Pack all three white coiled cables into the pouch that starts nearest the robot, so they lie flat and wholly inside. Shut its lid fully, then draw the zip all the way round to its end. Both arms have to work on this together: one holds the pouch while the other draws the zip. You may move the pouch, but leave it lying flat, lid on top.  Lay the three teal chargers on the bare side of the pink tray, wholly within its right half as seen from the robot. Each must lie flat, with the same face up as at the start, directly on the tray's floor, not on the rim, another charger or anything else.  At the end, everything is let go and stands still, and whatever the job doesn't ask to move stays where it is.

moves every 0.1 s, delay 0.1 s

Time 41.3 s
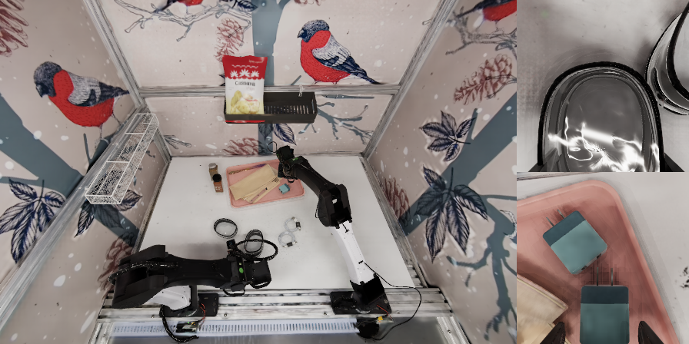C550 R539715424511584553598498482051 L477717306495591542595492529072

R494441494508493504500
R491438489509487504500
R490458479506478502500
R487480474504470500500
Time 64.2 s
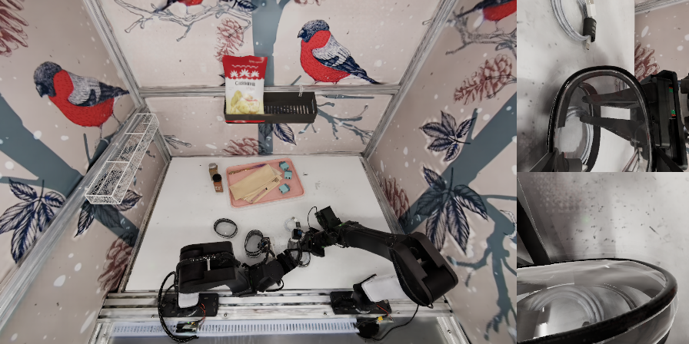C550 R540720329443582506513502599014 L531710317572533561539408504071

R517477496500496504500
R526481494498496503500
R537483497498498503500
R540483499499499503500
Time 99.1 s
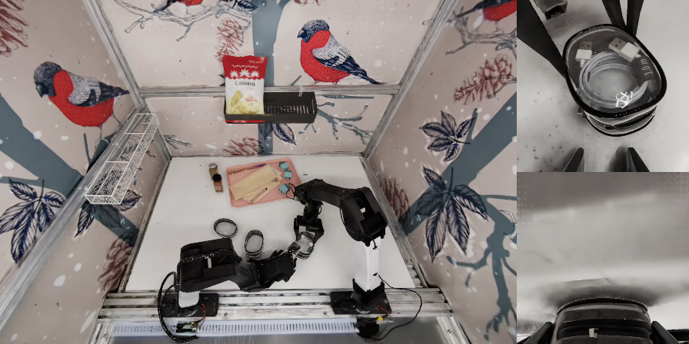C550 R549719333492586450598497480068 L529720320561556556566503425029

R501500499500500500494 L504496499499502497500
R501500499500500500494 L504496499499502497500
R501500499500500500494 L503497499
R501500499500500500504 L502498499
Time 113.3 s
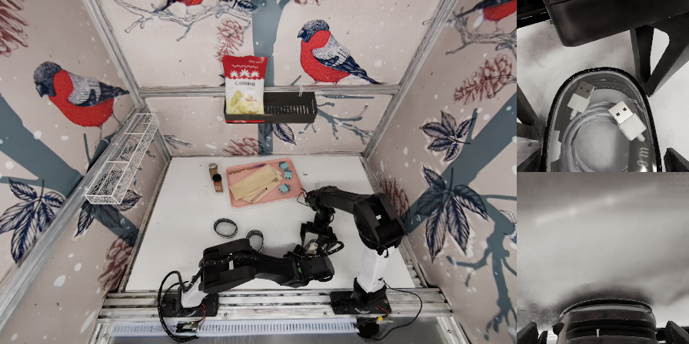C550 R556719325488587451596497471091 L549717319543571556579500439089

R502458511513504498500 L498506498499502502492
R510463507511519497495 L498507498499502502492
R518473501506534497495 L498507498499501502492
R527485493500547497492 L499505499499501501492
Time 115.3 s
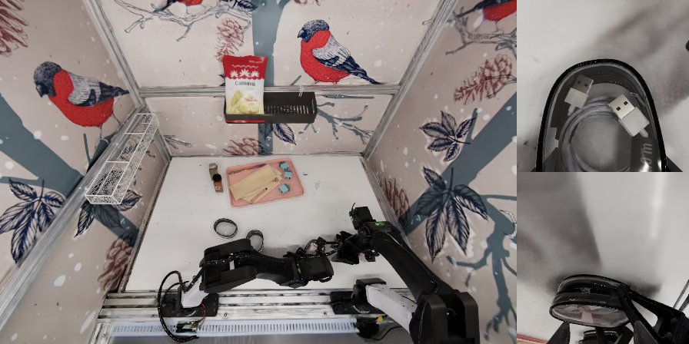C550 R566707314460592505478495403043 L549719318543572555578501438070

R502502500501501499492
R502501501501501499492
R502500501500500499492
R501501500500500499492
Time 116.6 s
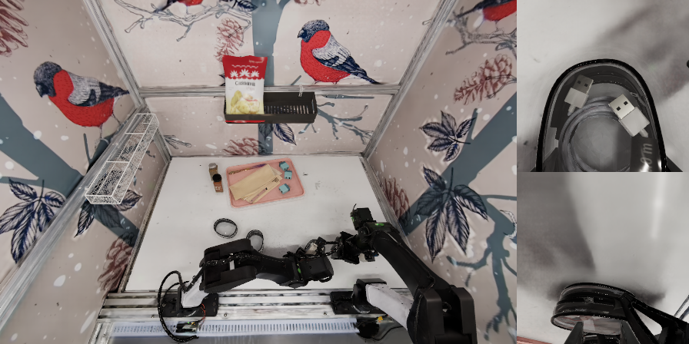C550 R568711315458591503482495402024 L549719318543572555578501438070

R498515510504486509500
R497510508504489508500
R495507508504491507500
R494506506503493506500
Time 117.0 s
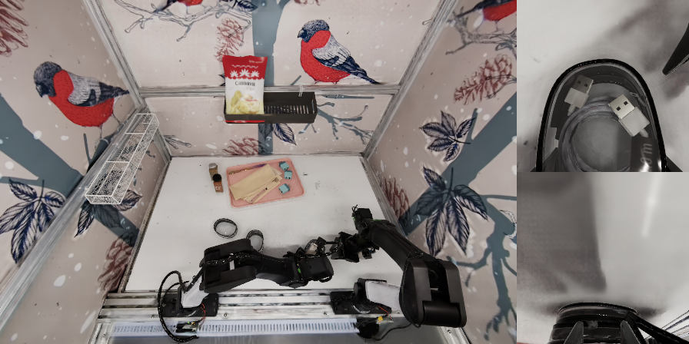C550 R568716317453588499491494401024 L549719318543572555578501438070

R495504504503495505500
R493503503502497505500
R492502503502498504500
R490502502501498504500
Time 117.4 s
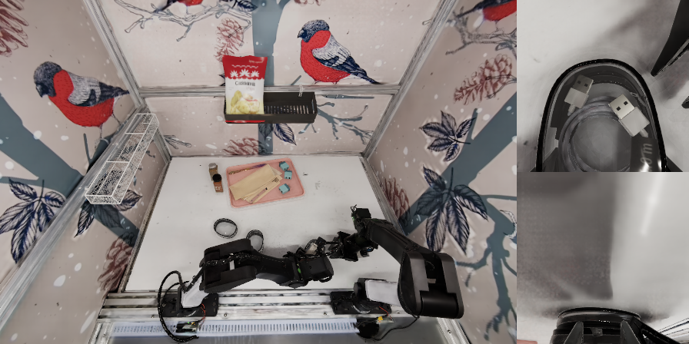C550 R567717318450587499495496400024 L549719318543572555578501438070

R489502501500499504500
R489501500499499504495
R490500500499500503495
R493500500499500503492
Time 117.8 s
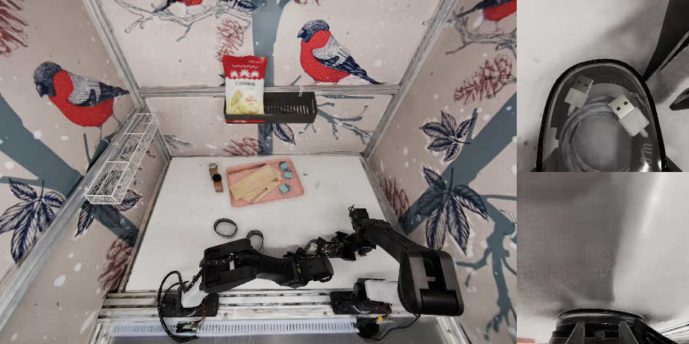C550 R566718319449586499497496400020 L549719318543572555578501438070

R495500500499501503493
R496500499499501503492
R496500499499501503494
R496500500499501503495
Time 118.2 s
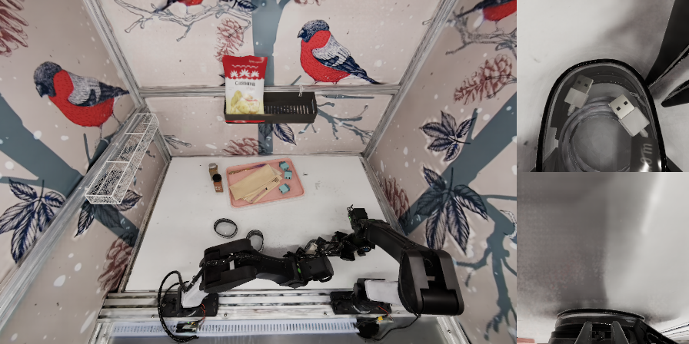C550 R565718319449586499496496400009 L549719318543572555578501438070

R496499500499500502495
R496499500499500502495
R497499500499500502495
R497499500500500502506
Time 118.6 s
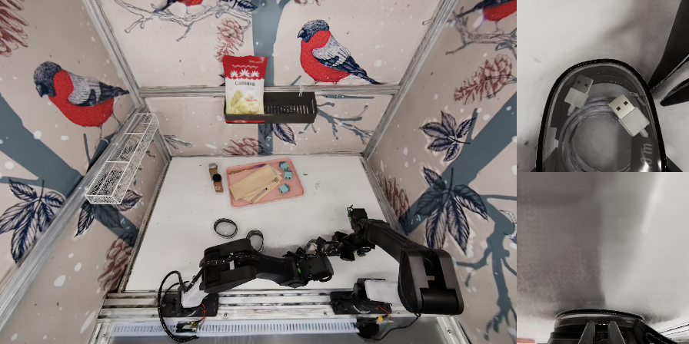C550 R565718319449586499496496400008 L549719318543572555578501438070

R497499500
R497499500
R497499500
R497499500
R497499500
R497499500
R497499500
R498499500
R499499500500495501500
R501498500500490501500
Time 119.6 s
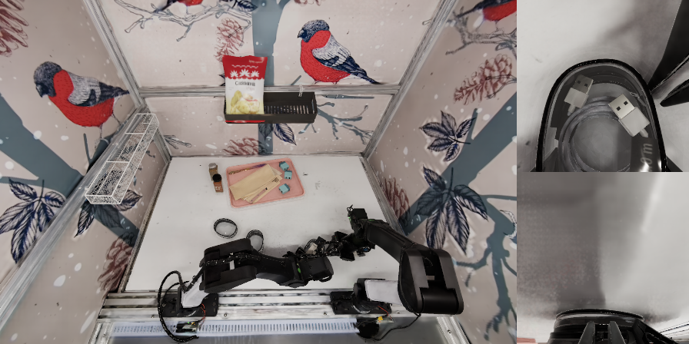C550 R565718319448586498496496400008 L548719318542572555578501438070

R502498504500482501500
R503498506500476501500
R502498508500471501500
R502498508501467500500
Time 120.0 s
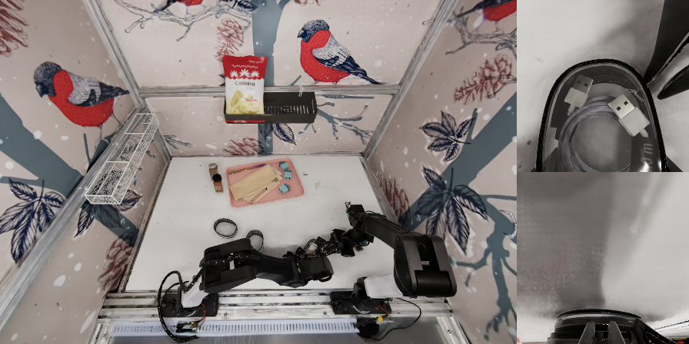C550 R565718321448585489511494401008 L548719319542572556579502438070

R501497508502465500500
R500497507502463500500
R498497506502463500500
R497497505502462500500
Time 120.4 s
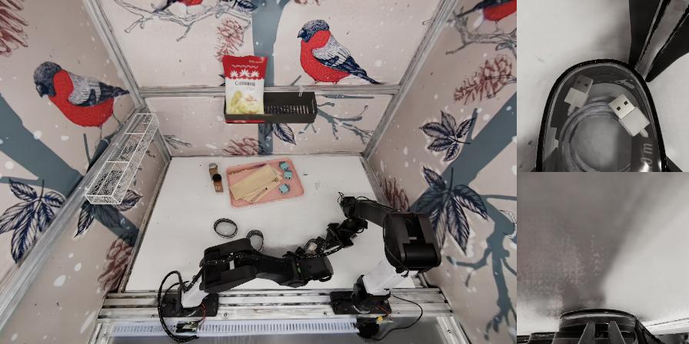C550 R566718325453584474539494408008 L548719319542572556579502439070

R496497504501463500500
R495498503500463500500
R495498501499464500500
R495498500499465500500
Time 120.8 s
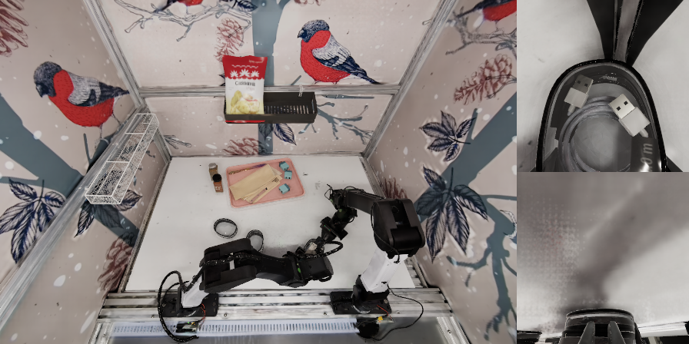C550 R564718329463585462567496426008 L548719319542572556579502439070

R495498498498465499500
R496498497498464499500
R496498496498463499500
R498498495497463498500
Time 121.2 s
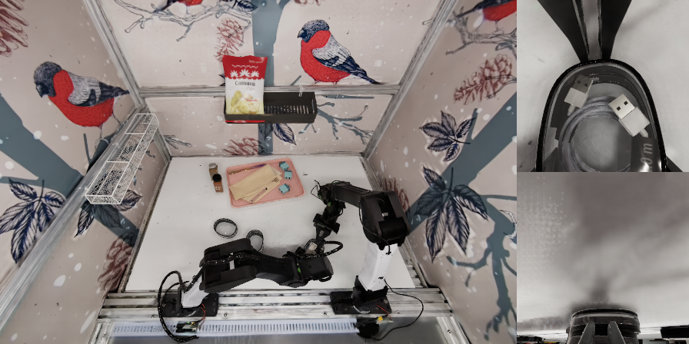C550 R561718333475585454587498450008 L548719319542572556579502439070

R500499494497462498500
R501499493496462497500
R503499493496461497500
R505499493497461496500
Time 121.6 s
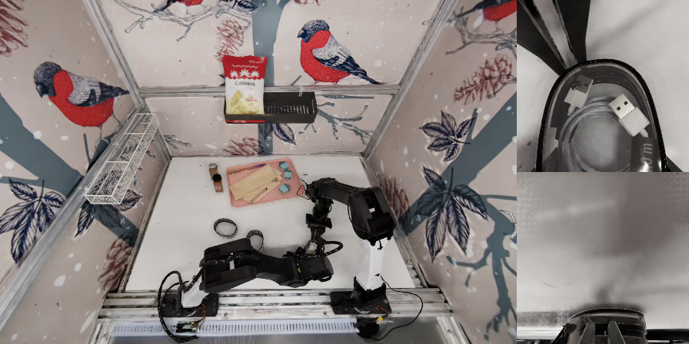C550 R557718334490585449598500480008 L548719319542572555578502438070

R505499494497461496500
R506499495498462496500
R505500495498463495500
R505500495499465495500
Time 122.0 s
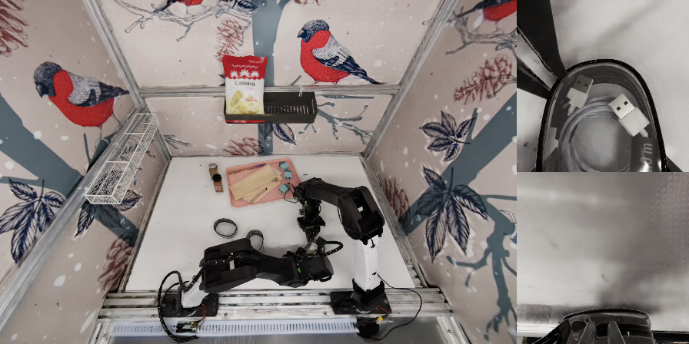C550 R553718333506586449599500513008 L549719318543572555578501437070

R504500494498469495500
R500500492497472496500
R501500492496480496500
R501499493495487498500
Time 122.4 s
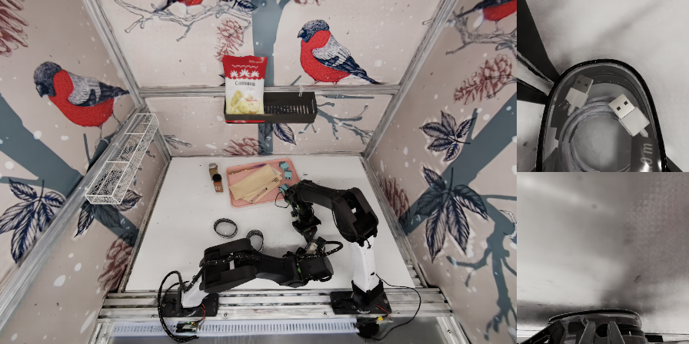C550 R553718334524586456591496540007 L549719318543572555578501438070

R501499493495492499500
R502499493494494499500
R502499493495494499500
R501499493495494499500
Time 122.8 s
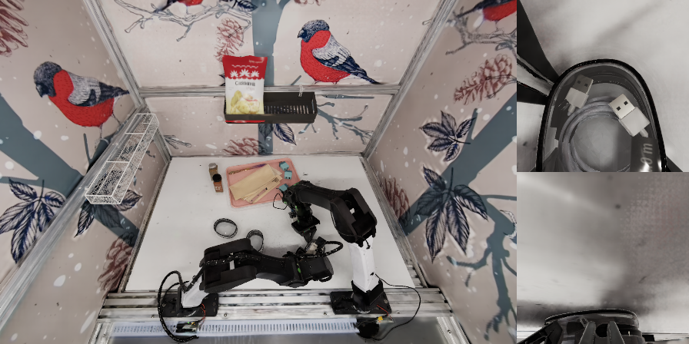C550 R553718334525586456590496543007 L549719318543572555578501438070

R502499493495495499500
R502499493495496499500
R502499493495497499500
R502499493495497499500
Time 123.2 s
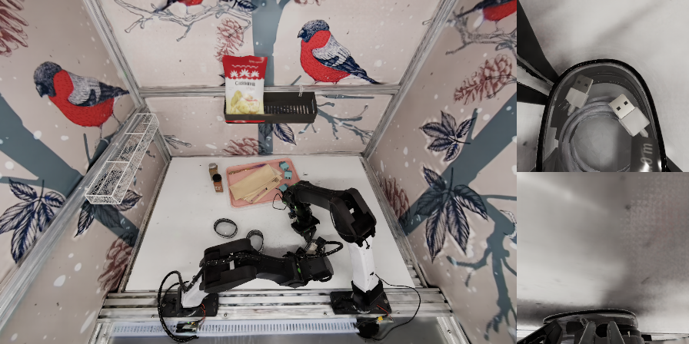C550 R553718334526586456589496545007 L549719318543572555578501438070

R502499493496497499500
R502499493496498499500
R502499494496498499500
R500500497498499499514
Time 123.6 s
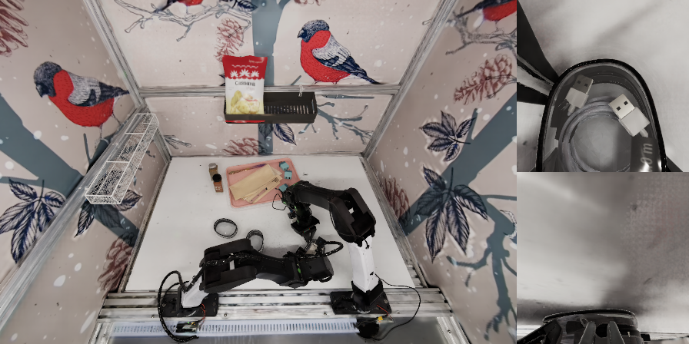C550 R553718334526586456589497546007 L549719318543572555578501438070

R497500501500500500510
R498500502501501500505
R501498505
R496485513509502504500
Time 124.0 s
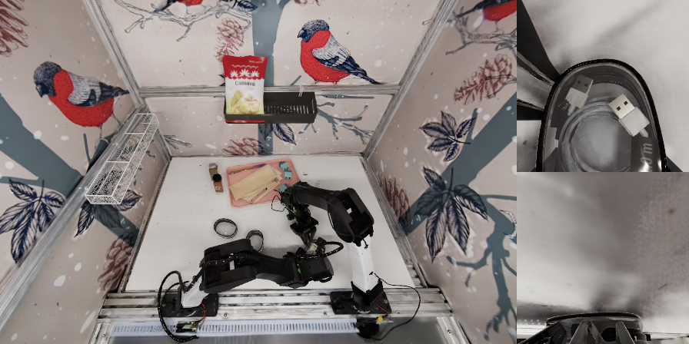C550 R552719333526585455588498547018 L549719318543572555578501438070

R492473520516502508500
R491461523523502512500 L500500501500500500523
R490450525529502516500 L501501500499500499523
R497451519530502514509 L502501499498500499514
R505461515527502509509
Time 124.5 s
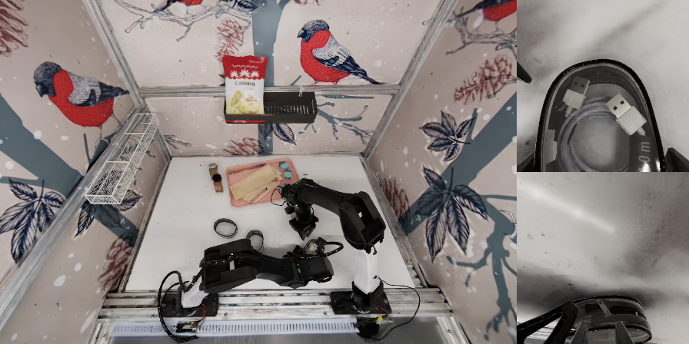C550 R547709336512595471589503546021 L549719318543572555578502437092

R509477513521503504509
R509486514517503501500
R509491516514503499500 L499485499
R510491517513503498500 L498471498500499498500
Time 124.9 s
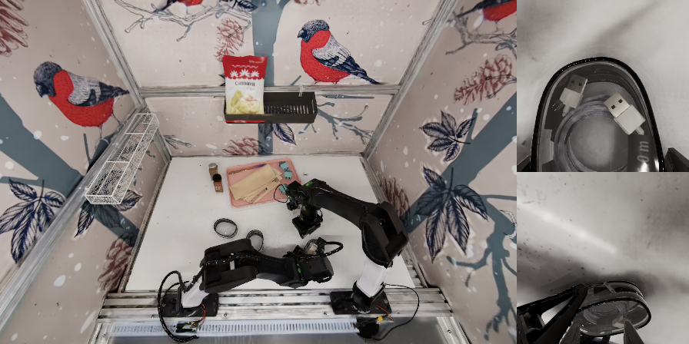C550 R547705335506598480588504547029 L549720318543572554578501437092

R510490517512503498500 L496459496500499497500
R510489517512503497500 L497446495501499495500
R511489516511503497500 L495443490501499495500
R511489516511503497500 L492449485501499497500
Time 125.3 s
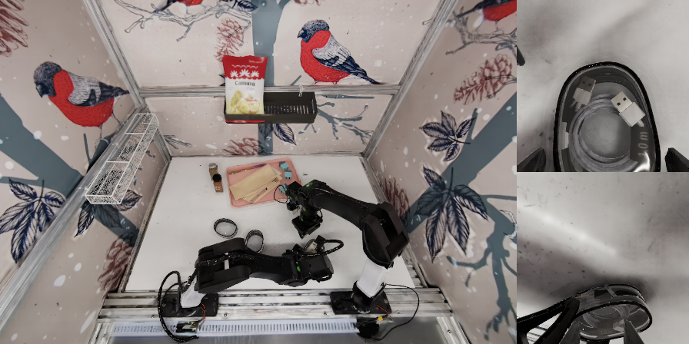C550 R546706335505598481588504547029 L547713318542572554578501438092

R510490515510503497500 L489464483
R509494511507502497500 L488475483501500502500
R507499508504501497500 L490482490
R505501505 L493483495
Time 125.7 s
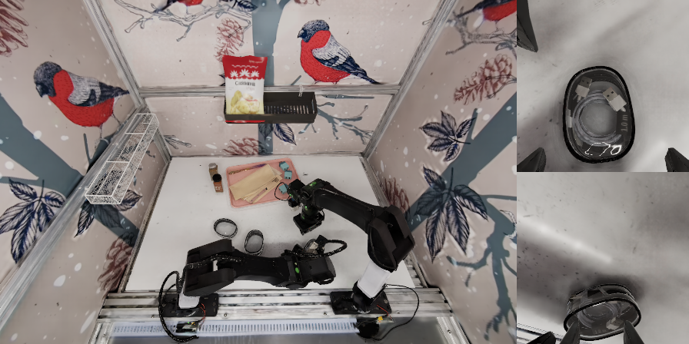C550 R548703338506599489589500546029 L545706313543573553578500437092

R502501503 L496482498
R501501501 L498481499502499498500
L499480499502499497500
L499480499502499497500
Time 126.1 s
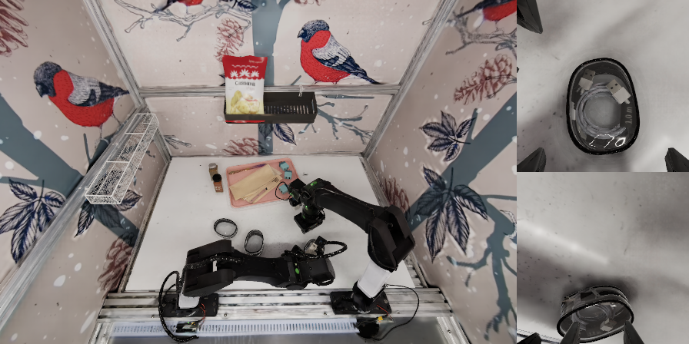C550 R549703339508599491589497545029 L544706313541574553578502437092

L500481499502499497500
L501487499502499498500
L500495500
L499502500
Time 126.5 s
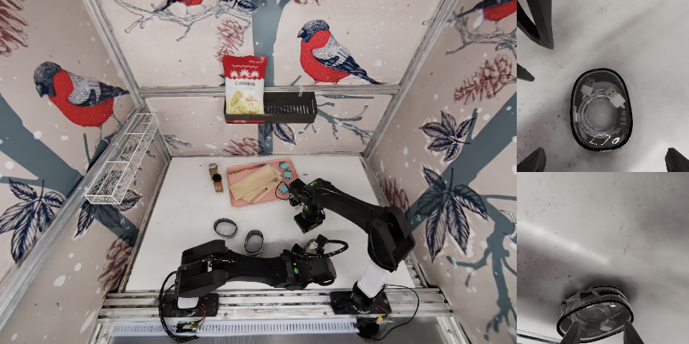C550 R549703339508599491589497545029 L544701313543572555578500438092

L498504500
L499503500
L500503500
L500503500
L500503500
L500503500
L500503500
L500503500
L500503500
L500503500
L500503500
L500503500
L500503500
L500503500
L500502500
L500502500
L500502500
L500502500
L500502500
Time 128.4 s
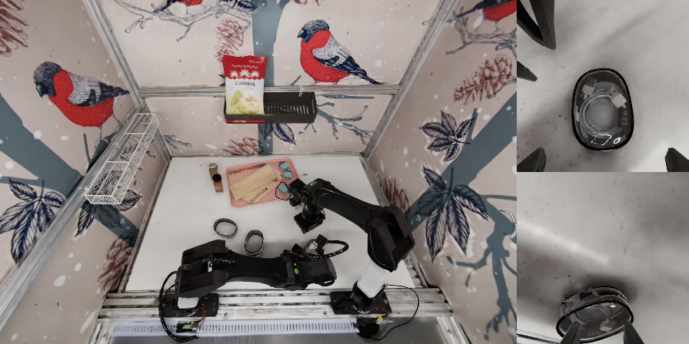C550 R549703339508599490589497545029 L544701313542572555579501438092

done
